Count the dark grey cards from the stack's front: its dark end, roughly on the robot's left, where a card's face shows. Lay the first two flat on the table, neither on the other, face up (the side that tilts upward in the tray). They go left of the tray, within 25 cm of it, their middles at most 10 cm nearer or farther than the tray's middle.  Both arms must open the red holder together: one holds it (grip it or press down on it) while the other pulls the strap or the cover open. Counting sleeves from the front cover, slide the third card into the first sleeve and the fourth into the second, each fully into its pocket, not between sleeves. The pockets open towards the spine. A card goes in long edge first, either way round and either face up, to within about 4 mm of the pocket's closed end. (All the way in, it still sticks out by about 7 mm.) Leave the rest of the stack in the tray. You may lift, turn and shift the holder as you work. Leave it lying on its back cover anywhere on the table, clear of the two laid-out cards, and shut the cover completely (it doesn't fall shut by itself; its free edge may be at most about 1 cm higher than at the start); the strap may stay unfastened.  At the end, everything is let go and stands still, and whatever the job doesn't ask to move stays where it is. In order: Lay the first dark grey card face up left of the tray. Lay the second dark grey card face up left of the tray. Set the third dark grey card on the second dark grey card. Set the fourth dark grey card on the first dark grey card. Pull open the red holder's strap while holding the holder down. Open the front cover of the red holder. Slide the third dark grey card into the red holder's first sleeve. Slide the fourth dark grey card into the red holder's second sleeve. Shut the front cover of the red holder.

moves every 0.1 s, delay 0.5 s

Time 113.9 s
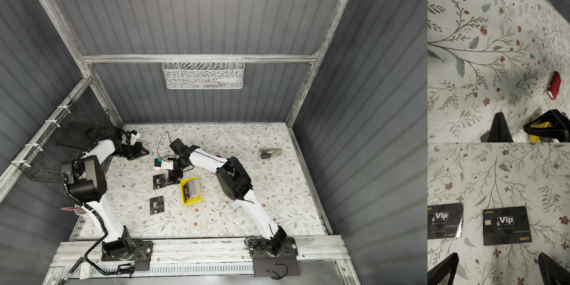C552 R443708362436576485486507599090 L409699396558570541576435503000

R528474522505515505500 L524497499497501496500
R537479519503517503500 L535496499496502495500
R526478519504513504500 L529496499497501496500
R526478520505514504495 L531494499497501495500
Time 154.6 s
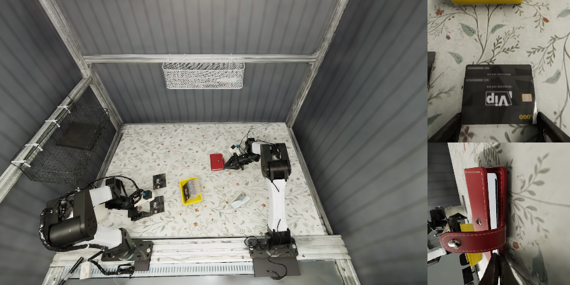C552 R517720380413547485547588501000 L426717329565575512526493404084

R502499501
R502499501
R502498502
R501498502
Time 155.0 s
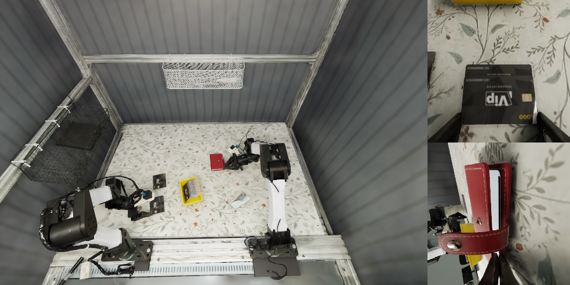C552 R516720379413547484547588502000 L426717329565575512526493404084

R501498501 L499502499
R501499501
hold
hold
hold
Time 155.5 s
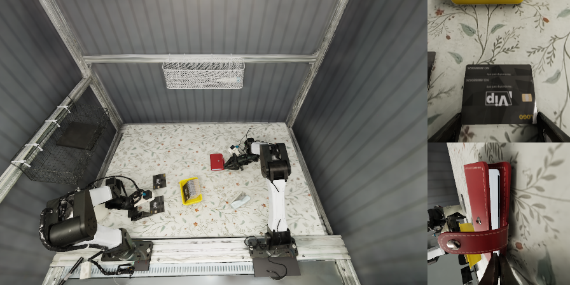C552 R516720379413547484548588502000 L426717329565575512526493404084

R500498500
R500496501
R500494500
R500492500
R500491501
R500492501
R500494501
R500496502
R500496502
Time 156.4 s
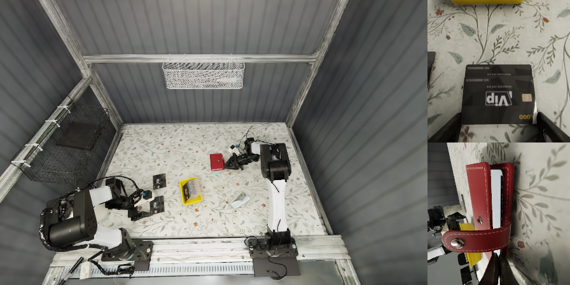C552 R516719379413548484548588502000 L426717329565575512526493404084

R500496502
R499497502
R499497502
R500498502
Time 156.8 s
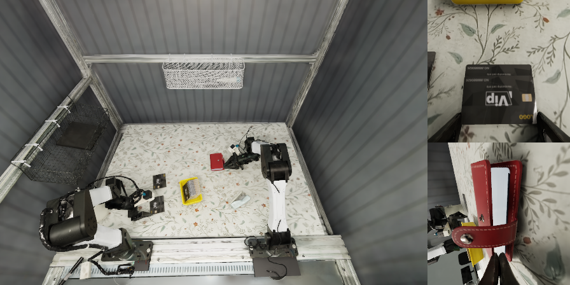C552 R516717379414548484548588502000 L426717329565575512526493404084

hold
hold
hold
hold
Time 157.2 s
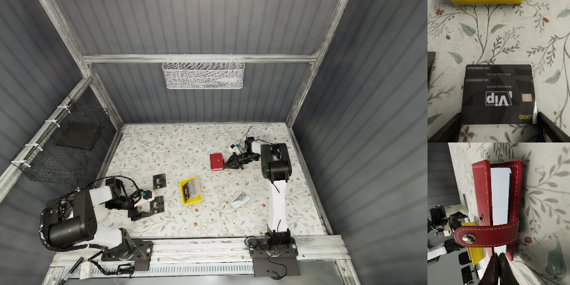C552 R516717379414548484548588502000 L426717329565575512526493404084

hold
hold
R497499499
R494498498500501501500
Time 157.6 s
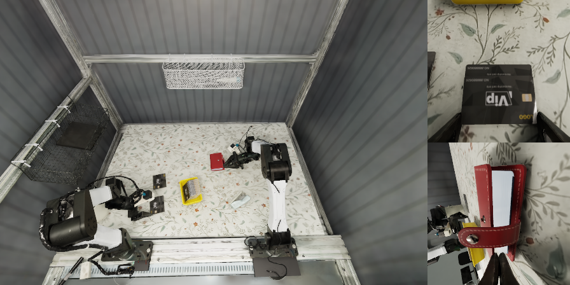C552 R516717379414548484548588502000 L426717329565575512526493404084

R494499498500502500514
R495501497499502498508
R496504498499501497508
R497508498499501496500
R499510498499501495509
R499510498499501495507
R499509498499501494510
R498507497499501494506
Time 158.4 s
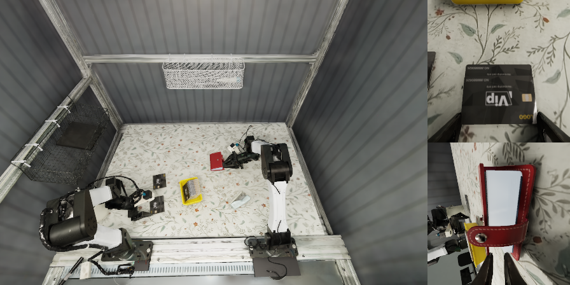C552 R515715379414548486548588503010 L426717329565575512526493404084

R497506497499501493509
R497505497499501493506
R497506497499501492509
R497506497499501492506
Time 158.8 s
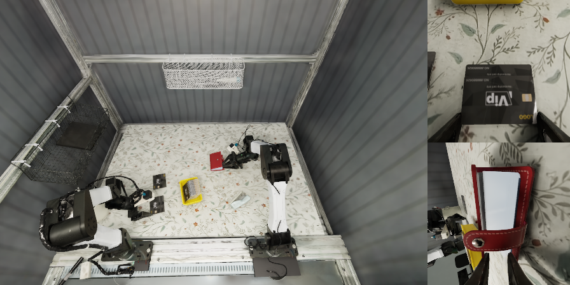C552 R515716379415551486551586503019 L426717329565575512526493404084

R497506498499501492511
R496505498499502491508
R496504499499502490514
R495504499499502489510
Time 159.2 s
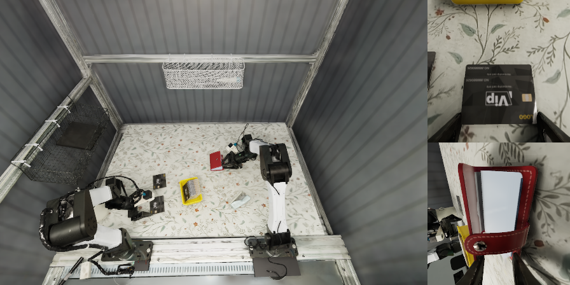C552 R514716379418556486556583504031 L426717329565575512526493404084

R495504499499502488514
R496505500499502488509
R496505500499502487513
R497506501499502487509
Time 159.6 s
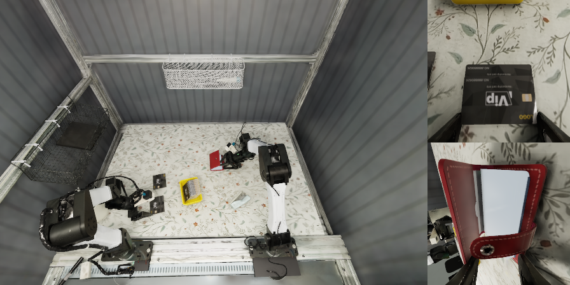C552 R512715378423562486562578505047 L426717329565575512526493404084

R497507501499503487512 L500492500
R497508501499503487507 L500483501
R498508501499503487511 L501470507
R498508501499503488508 L504457514
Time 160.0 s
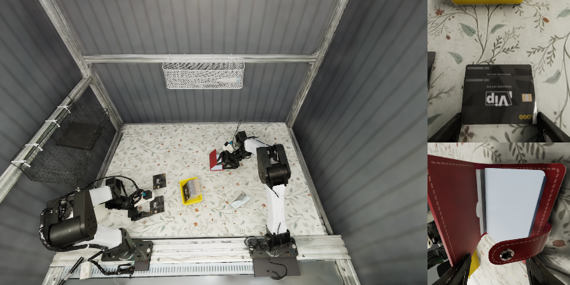C552 R510714378429569487569572506064 L426717329565575512526493404084

R499509501500503489500 L506455515
R500509501500503489507 L511458517499499497500
R499509501500503489507 L515461518497499496500
R499509501499503490500 L514468517497499497500
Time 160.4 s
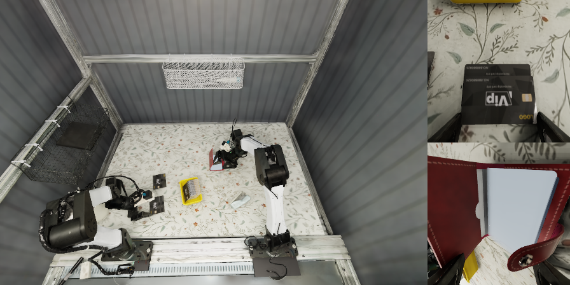C552 R508713378435575487575566507077 L426716328563577511525493403084

R500509502499503490506 L517475524498498497500
R500509502499503490506 L520483528497498497500
R499509502499502491500 L520486529498499497500
R500511501499502490500 L520486536
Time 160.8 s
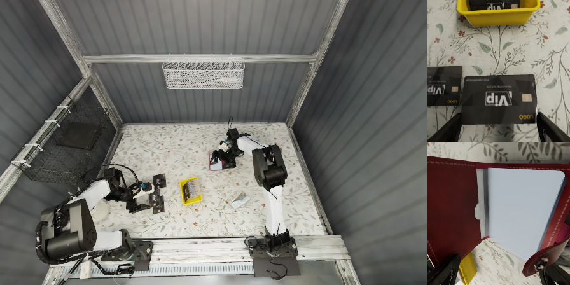C552 R506713378442580488580559508087 L427705334562577512524496403084

R501513500499503490500 L521486541502498498500
R502515500499503490500 L522486541503498499500
R502516500498503490500 L522486543503498499500
R502516502499503490500 L523486544503498498500
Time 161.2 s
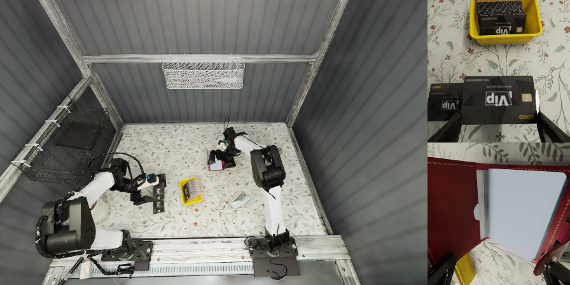C552 R505712378448585489585553508095 L433700341563577508522492403084

R501515503499503491500 L521486543503499498500
R501518501498503490500 L522486543503499498500
R502520500498503490500 L523485543503500498500
R502521500497503490500 L523485540504500498500
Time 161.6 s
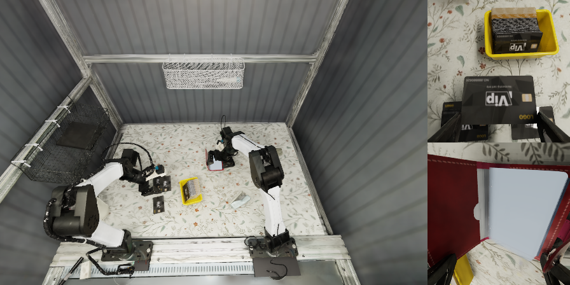C552 R505712377455589490589546509095 L441699351562578506521490403084

R502522500497503490500 L524485540503500498500
R502522500497503489500 L523486538503500498500
R502522500498503490500 L522486538502500498500
R503521500498503492500 L515487526
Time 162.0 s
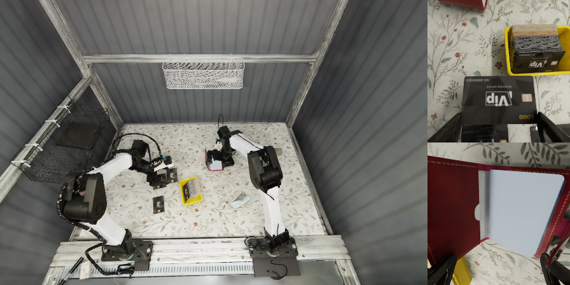C552 R504711378460591492591540510095 L447699362562578505521489403084

R504521500497503492500 L512488520
R504520501497503493500 L510488517
R502520501497503493500 L512487519
R502520499498503493500 L511488517
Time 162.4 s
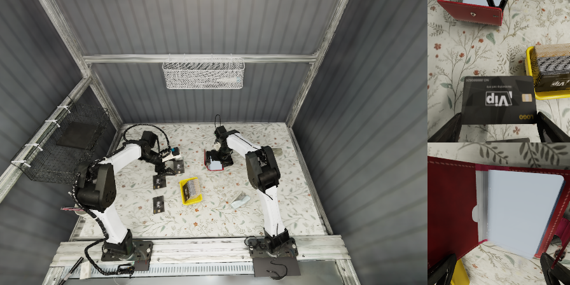C552 R503712378467594492594533511095 L455697375562578505520491402084

R502520499498502494500 L510488514
R502519500498502494500 L508488513
R503519500497503495500 L508488513
R502519500497503495500 L508488513502501498500
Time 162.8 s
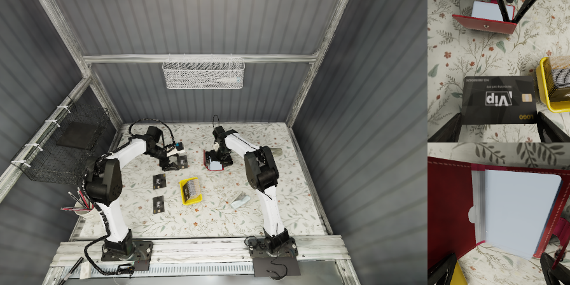C552 R504712378470595492595530510095 L458697380562579505520490403084

R502520500497503495500 L508488512502501498500
R501517500498502495500 L507488510502501498500
R501510500499501497500 L505489508502501498500
R501506501 L504489506502501498500
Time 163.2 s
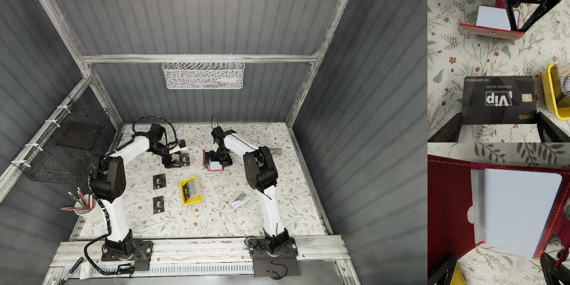C552 R504713378473596493596527511095 L460697384561579505520490403084

R501505500 L503489506502501498500
R501505500 L503489505503501497500
R501505500 L504489505503501497500
R501505500 L503490504503501497500
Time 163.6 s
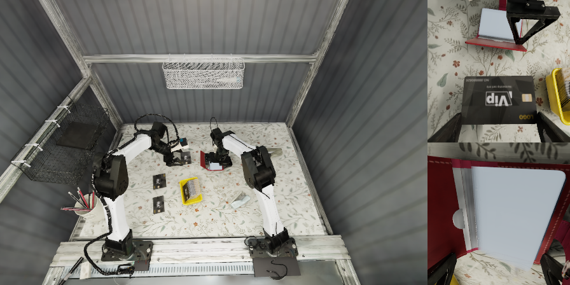C552 R504716378477597491597524508095 L461697386561579504520490403084

R501505500 L503491504502501497500
R500504500 L503492503
R500504500 L503495501
R501504500 L501498499
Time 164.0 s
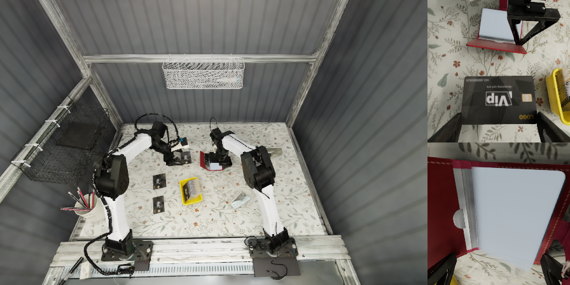C552 R504716378477597491597523508095 L461697386561579504520490403084

R500504500 L500500498
R500504500
R500504500
R500504500
